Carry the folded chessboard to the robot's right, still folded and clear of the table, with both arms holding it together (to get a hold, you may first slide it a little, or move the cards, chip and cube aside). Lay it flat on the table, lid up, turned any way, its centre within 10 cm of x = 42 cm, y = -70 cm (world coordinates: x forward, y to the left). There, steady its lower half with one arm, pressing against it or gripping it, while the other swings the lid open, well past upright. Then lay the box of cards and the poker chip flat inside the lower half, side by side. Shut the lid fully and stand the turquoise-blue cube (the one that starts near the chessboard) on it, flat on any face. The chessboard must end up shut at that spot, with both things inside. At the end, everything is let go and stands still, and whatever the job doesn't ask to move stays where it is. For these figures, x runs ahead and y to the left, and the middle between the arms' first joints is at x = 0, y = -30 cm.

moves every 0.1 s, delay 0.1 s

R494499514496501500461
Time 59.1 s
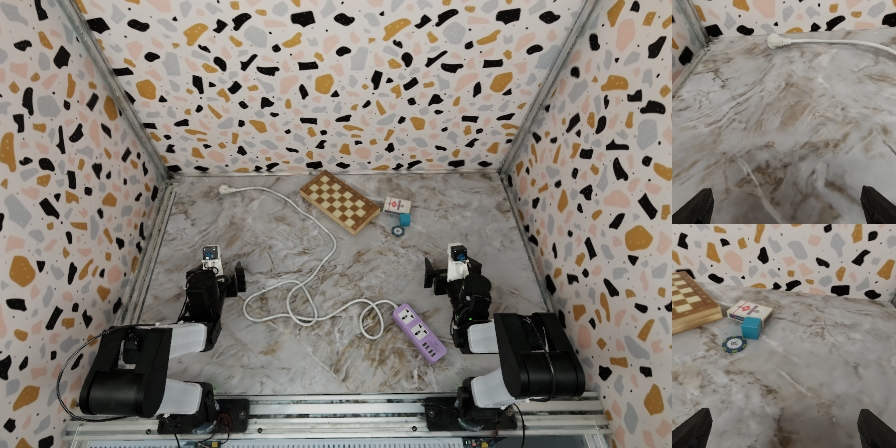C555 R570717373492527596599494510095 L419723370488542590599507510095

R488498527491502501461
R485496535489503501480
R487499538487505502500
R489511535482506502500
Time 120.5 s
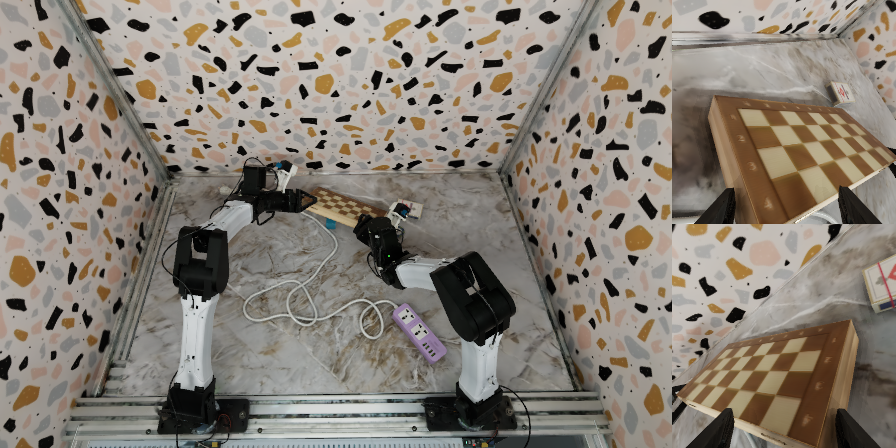C555 R522720403486544589575563481066 L478722425581544538558438448067

R516512497496504495500 L476510517502491506500
R516512497496505495500 L478509515501491506500
R514513497495504495500 L481509513500491505500
R511513497496504496500 L486508510500493505500
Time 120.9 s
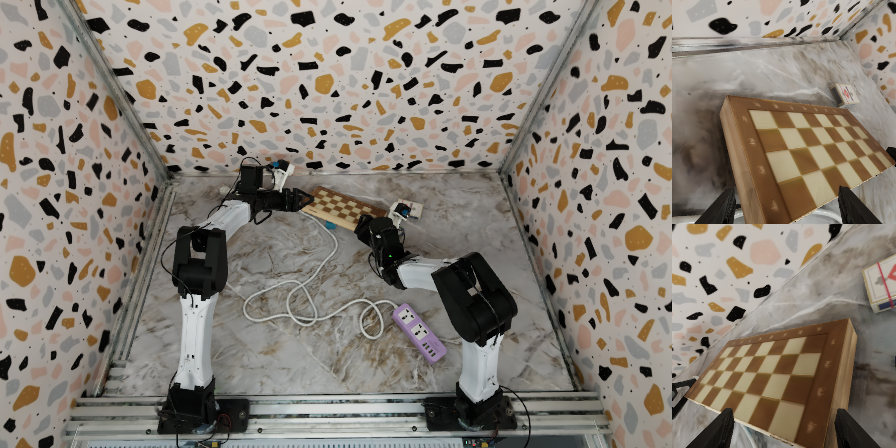C555 R524720403486544589576562480066 L474723427580545541560439448067

R508510498496503497500 L493507507500495504500
R506508498498503498500 L497504504500497503500
R504506499 L499502502
R502503500
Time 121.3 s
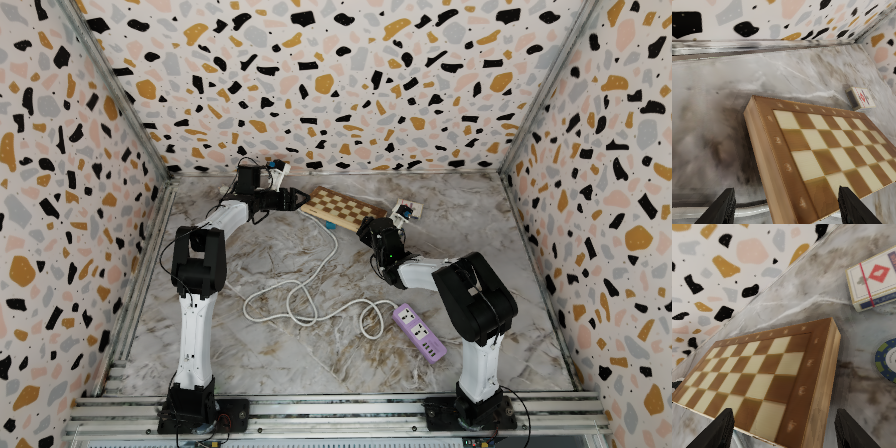C555 R526722403490547588577560477066 L471724429576547544565442451067

R500503500
R499502500 L502499499
R499502500 L501499499
R499502500
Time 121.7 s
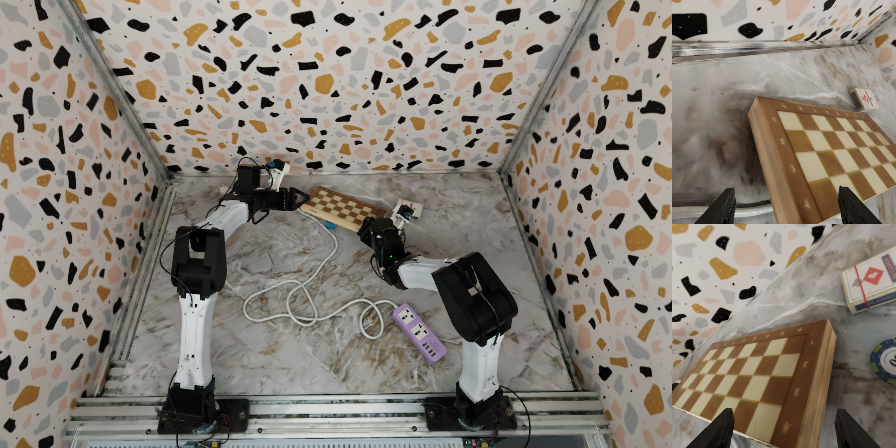C555 R526722403491547588577559476066 L471724429576548545565442451067

R499502500
R499502500 L501500498
R499502500 L501500498
R499502500 L501501498
R499502500
R499502500
R501503500500504506510 L500501499494497495510
R503503499501508512510 L499501500489494490510
R505504498503512518505 L498501501485492486506
R506503498504514520500 L498501502483490484500
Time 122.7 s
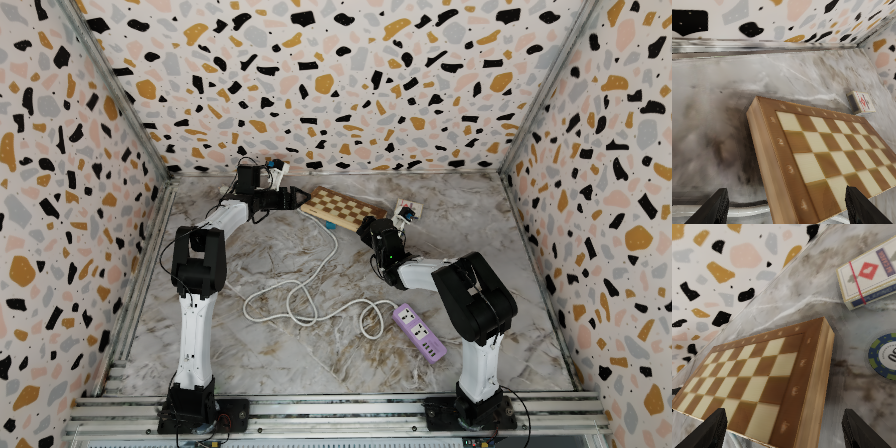C555 R527723402492546588570565472076 L472724429577546544564436457076

R506501500505515522500 L496503503481489483500
R506498502506516523500 L495504503480488482500
R505497501507516524500 L495506502480488482500
R504498500506516524500 L496507502480489482500
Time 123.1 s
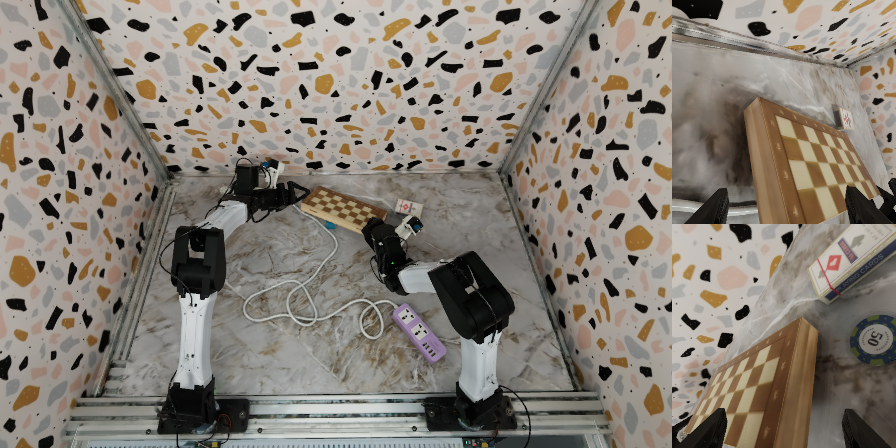C555 R530725402497543590551579465076 L471723430579542545556421476076

R504499499506516523500 L496507502480489482500
R504499500506516523500 L496507502480489482500
R504501500506516523500 L496507501480488482500
R505503499506516523500 L496508502480488482500
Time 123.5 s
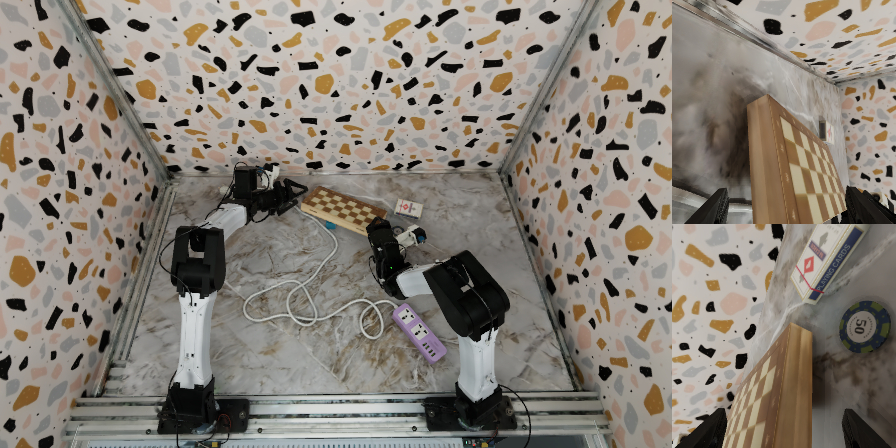C555 R531726401502539592527589462076 L471724431580538546545411497076

R505504499505516523500 L497508502480488482500
R505504499505517523500 L496508503480488482500
R504504499505517524500 L496509502481488481500
R504504499506517523500 L495509502481488481500
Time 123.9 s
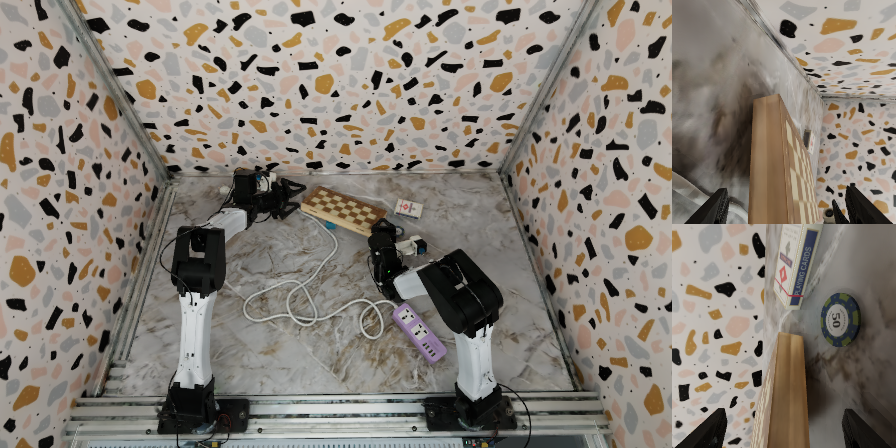C555 R532728401509537593501593463076 L471726431580535548529406518076

R499504502505512517500 L499508500486491486500
R495502504504508511500 L503504499491494491500
R488501508503504506500 L508502496496497495500
R483499511503502503500 L512501494498498497500
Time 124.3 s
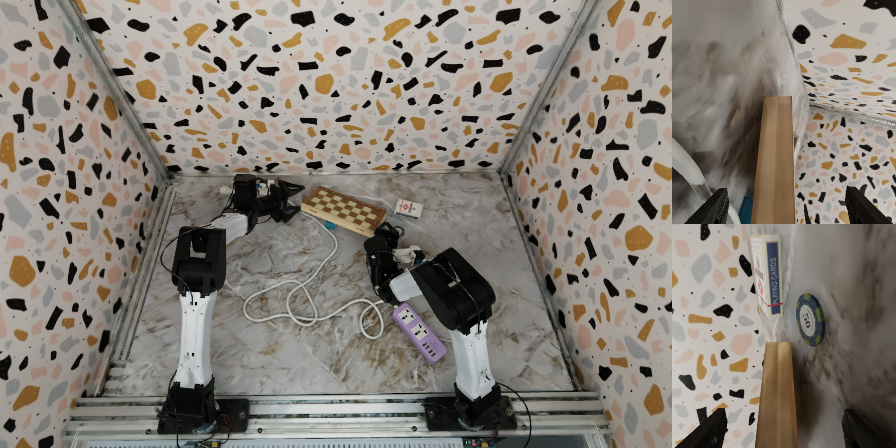C555 R532731401513536592485593466076 L470728431581532550518406530076

R481499511 L516502492499498498500
R483499509 L518499492
R486500507 L516496494
R489499506 L512495495
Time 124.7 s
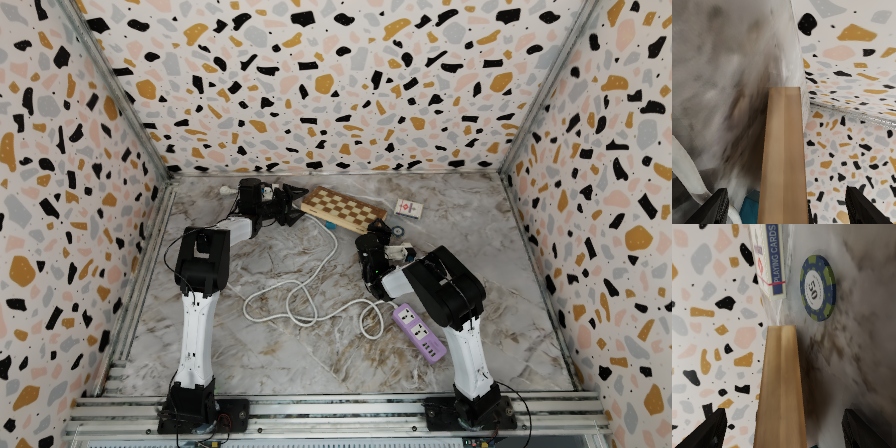C555 R526730404513533593482593469076 L475730429581531550517406530076

R491500505 L510495494
R491499504 L510495493
R491500503 L511495492
R492499503 L512495492
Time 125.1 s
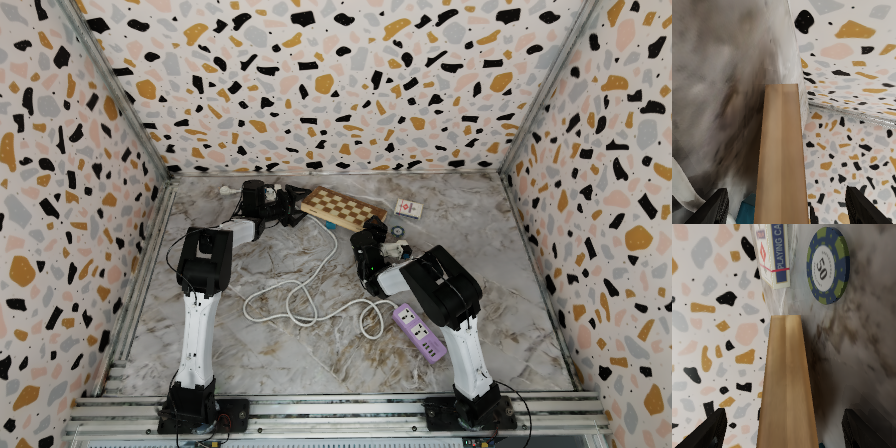C555 R524729406513533593482593469076 L476730429580530551517406529076

R493499503 L512495491497499499500
R495500502 L510495492497499499500
R496501501 L507495493497499499500
R497502500 L506496493497499499500
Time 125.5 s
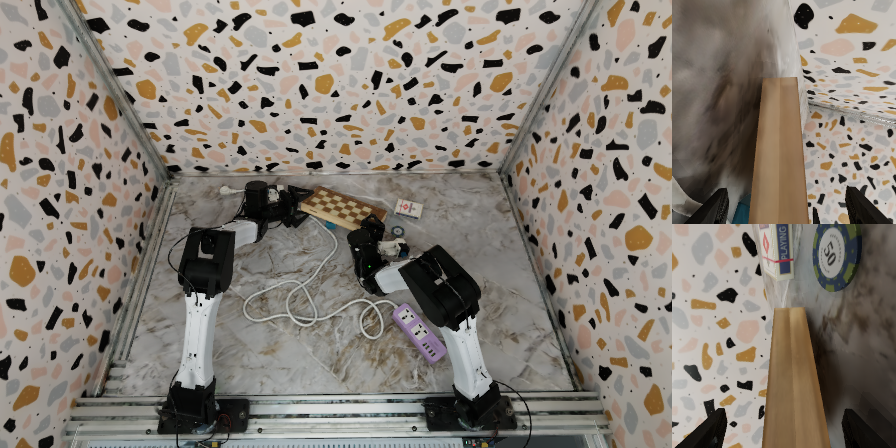C555 R523728406513533593482593469076 L478729428580530551517406529076

R497502501 L505496494
R498501501 L505495494
L505495494
L504496495
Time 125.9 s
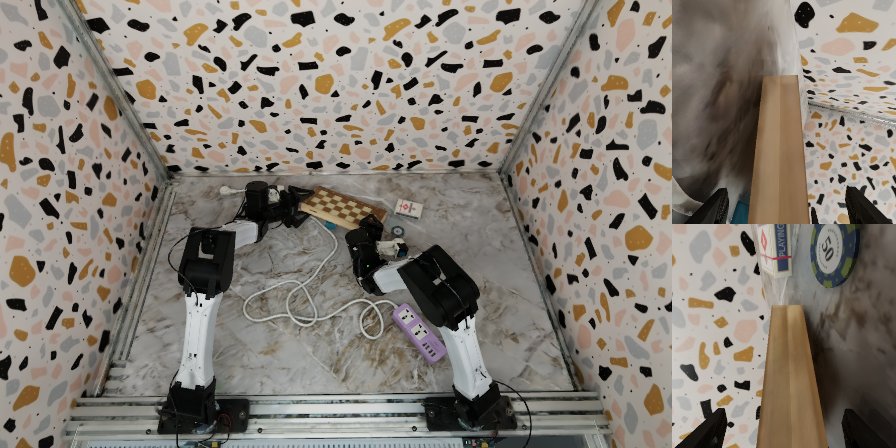C555 R522729406514534593483593468076 L479729427580531551516406531076

L502495498
L498495500
L497496502
L497496502
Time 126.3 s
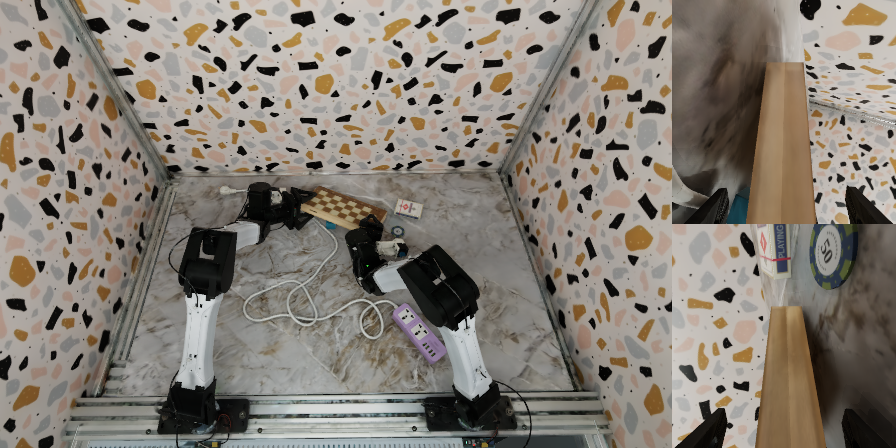C555 R522729406514534593483593468076 L480730426581531550516407533076

L497496503
L497496502
L498496502
L499496502
L500496502
L500497501
L500497501
L500497501
L500497501
L500498501
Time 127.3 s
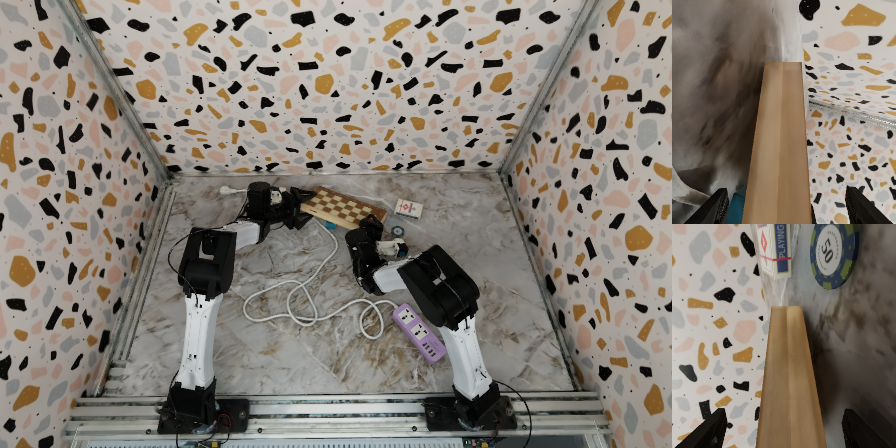C555 R522729406514534593484593468076 L480729426580531550516407533076

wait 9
R500500500500500501460 L500499501501500500460
R500500500500500501460 L500499501501500500460
R500500500500500501460 L500499501501500500460
R500500500500500501463 L500499500500500500463
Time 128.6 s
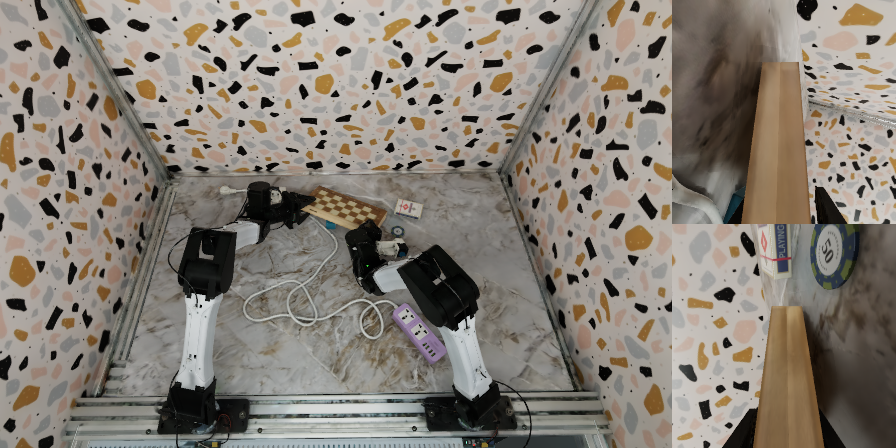C555 R522729406514534593484593468029 L480729426580531551516407532029

R499500500500500500472 L501499500500500500472
R500500500500500500472 L501499500500500500472
R500500500500500500472 L500499500500500500472
R500489500 L500490500
R500479500 L500481500
R500469499 L501471500
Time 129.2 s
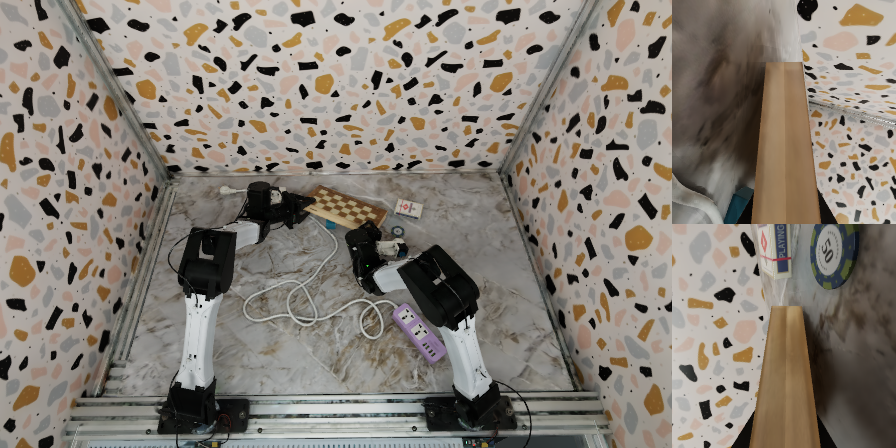C555 R522729406514535593483593468029 L480729426580532551516407532029

R501459499 L501461500
R513455500501498500490 L512456499501499499490
R526455500502497499490 L523456497502497499490
R537466499501495499490 L534467495501495499490
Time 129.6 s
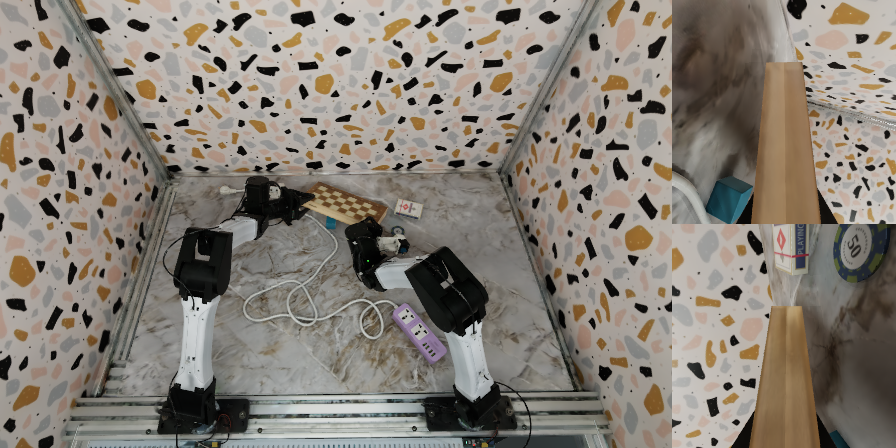C555 R523721406512536593483593467029 L481720426579533551517407534029

R546477497500494499490 L543479492501494499490
R540486497500494499490 L538488492500494499490
R539489496501493499490 L536491490501494499490
R539487496502492499490 L536488490502494499490
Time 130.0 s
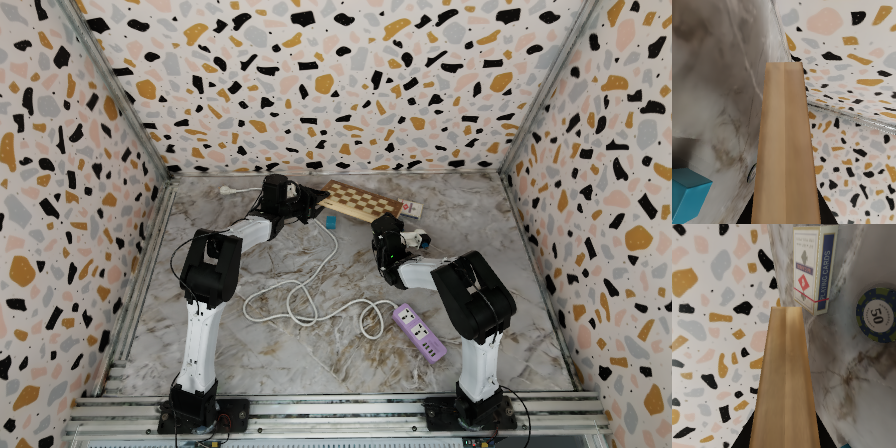C555 R537719405508539592483591463029 L494719423576536554516409538029

R537483496504493498490 L534485491504494498490
R538479496505493498490 L536481490505494498490
R539478495505492498490 L536480488505494497490
R535479495505493498490 L533480489505494498490
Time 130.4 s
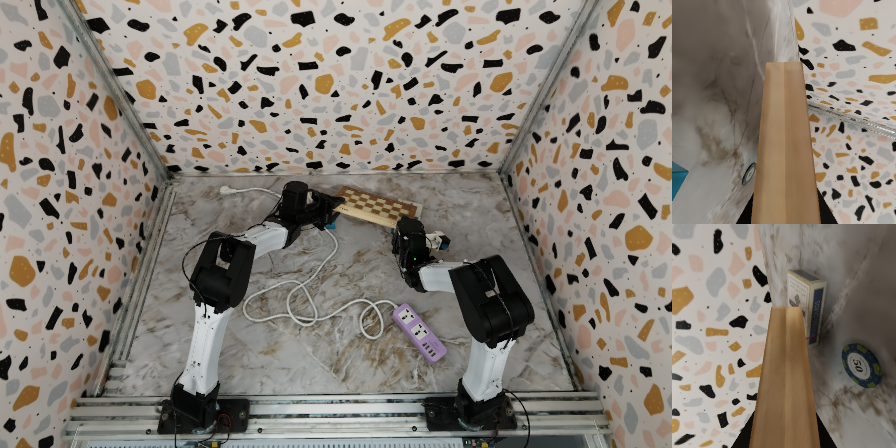C555 R549720403502541591484590460029 L505720418573538557515410541029

R537479494505493498490 L535481487506494497490
R538479493506493498490 L535481486506494498490
R535480493506493498490 L533481487506494498490
R537479491506493498490 L535480485506494498490
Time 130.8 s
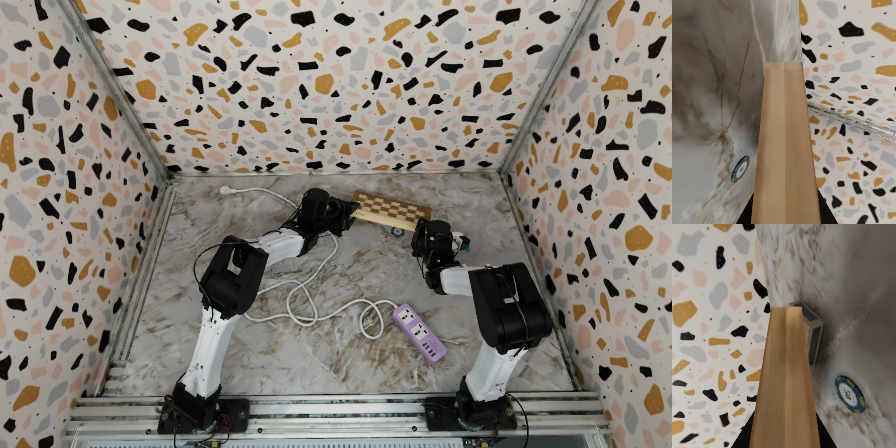C555 R561720401497543590487589457029 L516720413569539561513411543029

R538478490506493498490 L535480484507494498490
R534478490506494498490 L532479486507495498490
R536478489506494498490 L534479484507495498490
R537478488506494499490 L535479483507495498490
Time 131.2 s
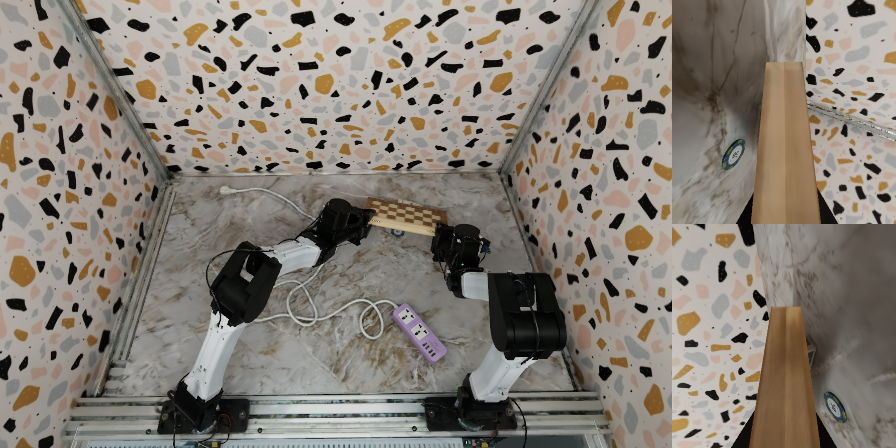C555 R572720397491543590490589456029 L526720407565539565510411544029

R535479488506494499490 L533480484507496499490
R536481485505494499490 L535481481506496499490
R537484483504495499490 L535485479505496499490
R534487482503495499490 L533488480503496499490
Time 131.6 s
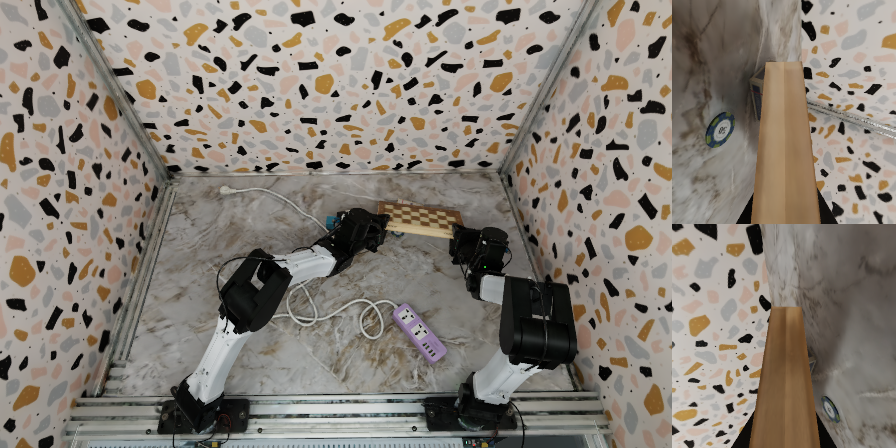C555 R583717394485541590492590458029 L536716400561537570507410542029

R535489479502496499490 L535491477502496499490
R537491478501496499490 L536494476502496499490
R535493478501496498490 L534497477502496498490
R536495477500496497490 L535500476501496497490
